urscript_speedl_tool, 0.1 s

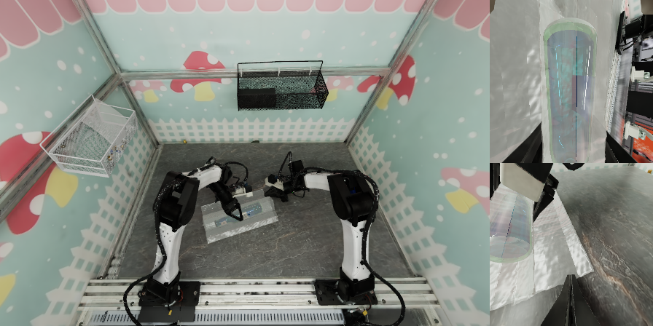R 107 783 447, -85 52 -3, 0 5 100, 0. L -27 763 332, 54 69 -49, 22 -67 -70, 54. Camera 796, 0 77 63, 100 0 0

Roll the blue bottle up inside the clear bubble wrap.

speedl(in_tool([-0.009, 0.005, -0.008, -0.01, -0.02, 0.05]), a=5) # right
rq_move(255) # right
speedl(in_tool([-0.004, -0.003, -0.004, -0.01, 0.01, -0.04]), a=5) # left
rq_move(139) # left
